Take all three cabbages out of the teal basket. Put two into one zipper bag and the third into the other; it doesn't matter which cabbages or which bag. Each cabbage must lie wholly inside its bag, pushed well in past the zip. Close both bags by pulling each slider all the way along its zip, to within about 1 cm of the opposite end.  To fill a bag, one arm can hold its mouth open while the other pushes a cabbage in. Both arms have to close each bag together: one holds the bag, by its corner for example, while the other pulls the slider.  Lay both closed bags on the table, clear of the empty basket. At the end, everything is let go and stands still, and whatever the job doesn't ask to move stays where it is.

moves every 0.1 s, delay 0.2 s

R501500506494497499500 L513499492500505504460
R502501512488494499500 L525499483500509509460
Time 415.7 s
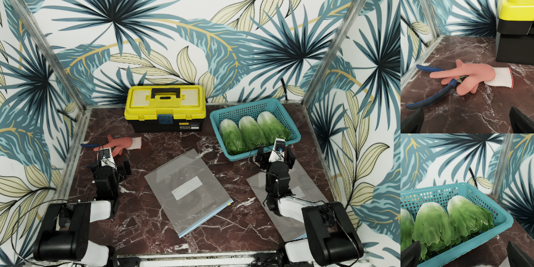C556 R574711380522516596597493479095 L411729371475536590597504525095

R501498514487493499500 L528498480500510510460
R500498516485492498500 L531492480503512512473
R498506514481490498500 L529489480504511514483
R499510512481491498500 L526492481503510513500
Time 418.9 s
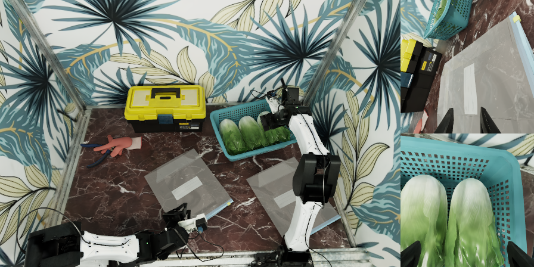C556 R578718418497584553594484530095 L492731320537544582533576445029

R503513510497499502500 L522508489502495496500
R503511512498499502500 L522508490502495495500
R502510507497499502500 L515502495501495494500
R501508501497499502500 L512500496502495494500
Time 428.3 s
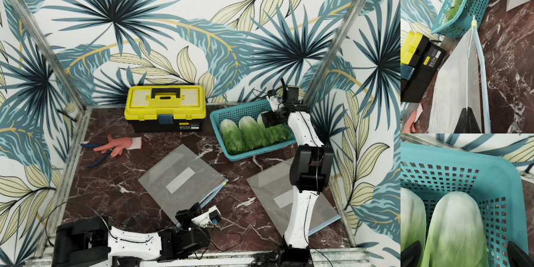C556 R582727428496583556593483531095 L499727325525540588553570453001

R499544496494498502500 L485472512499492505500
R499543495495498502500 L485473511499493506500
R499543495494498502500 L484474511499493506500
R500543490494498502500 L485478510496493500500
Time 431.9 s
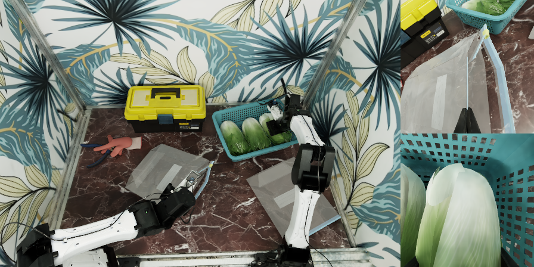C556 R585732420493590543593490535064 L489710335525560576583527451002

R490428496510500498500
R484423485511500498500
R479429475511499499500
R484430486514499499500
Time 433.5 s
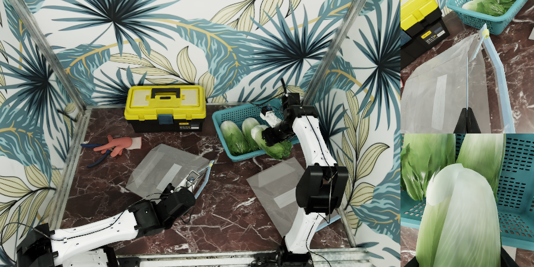C556 R568714386483596521589505546064 L489710335525560576583527451002

R470462475508490507500
R474463483509491506500
R474463482509491507500
R474465480508491507500
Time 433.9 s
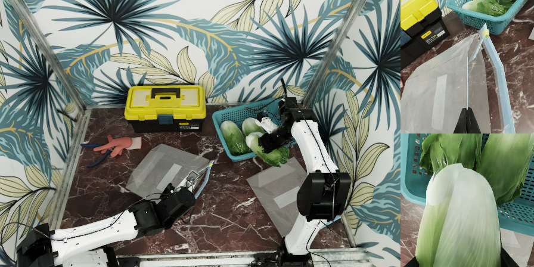C556 R561712375477596513584513552064 L489710335525560576583527451002

R470467474507490508500
R475466482509492507500
R474467481509492508500
R474469479508492508500
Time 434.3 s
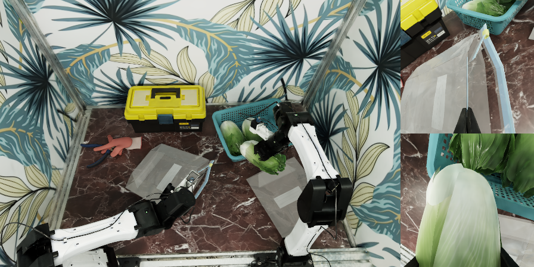C556 R555711365473596504580520557064 L489710335525560576583527451002

R470471472506491509500
R467470469506490510500
R467471468506491510500
R469472470506492510500
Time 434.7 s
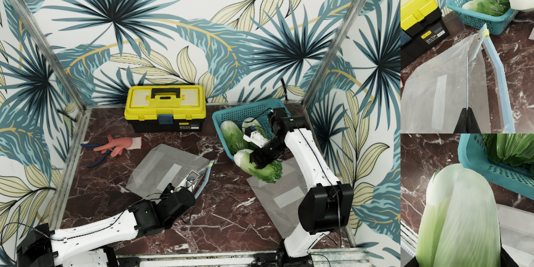C556 R549710355469595496575527561064 L489710335525560576583527451002

R469473469506493510500
R469474469505494510500
R469475470505494511500
R468475470504494511500
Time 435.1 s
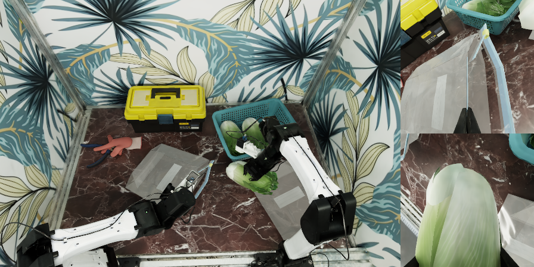C556 R542709342466593487568534565064 L489710335525560576583527451002

R469477470504495511500
R470477471504496511500
R476477481505498511500
R479477486506498511500
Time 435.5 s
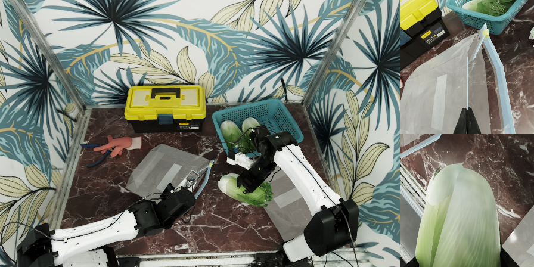C556 R535708332465591479562540567064 L489710335525560576583527451002

R480479489506499511500
R480480487506498510500
R481479489507498511500
R483478493508499511500
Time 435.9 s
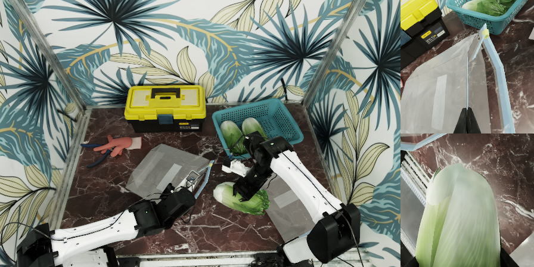C556 R531708325464589473560544567064 L489710335525560576583527451002

R484478495508499510500
R484479497508499510500
R484479497508499510500
R485480497508499511500
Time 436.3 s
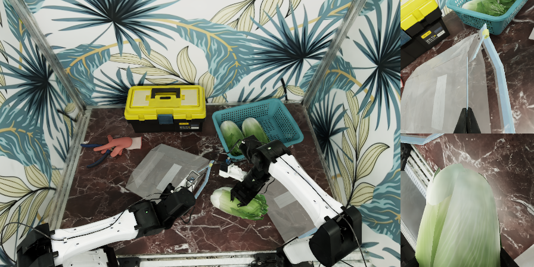C556 R529708321463588470558546567064 L489710335525560576583527451002

R486480497508499511500
R487479500509500511500
R488479503510500510500
R489479504510500510500
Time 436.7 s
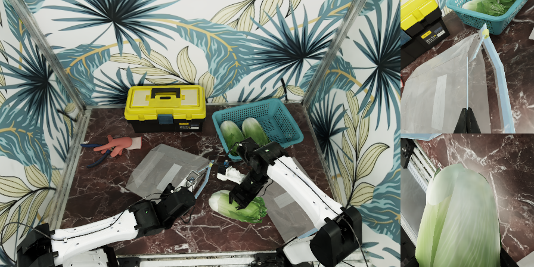C556 R528708318463587468557548567064 L489710335525560576583527451002

R489480504510500510500
R489480505510500510500
R489480505510500510500
R490482505509500509500
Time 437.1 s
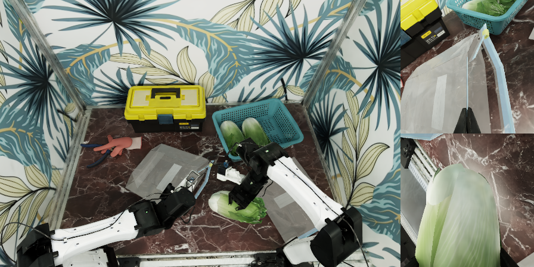C556 R527707318462587469557548567064 L489710335525560576583527451002

R493486505507500507500
R495492505504500504500
R496495505503500502500
R498498503
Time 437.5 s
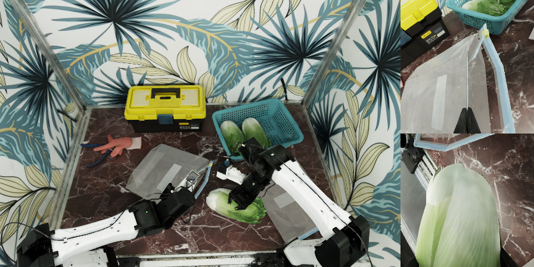C556 R525703318456586474553548570064 L489710335525560576583527451002

hold
hold
hold
hold
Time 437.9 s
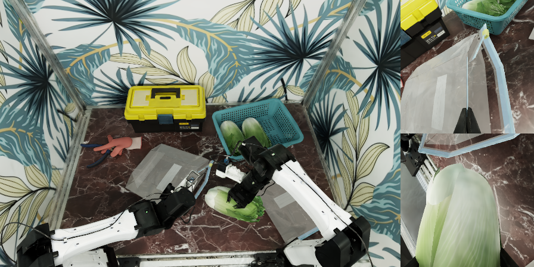C556 R525702319455586476553547571064 L489710335525560576583527451002

R492506503 L500500499500500500490
R482512507
R474514513
R471515518
R471513522
R472510524
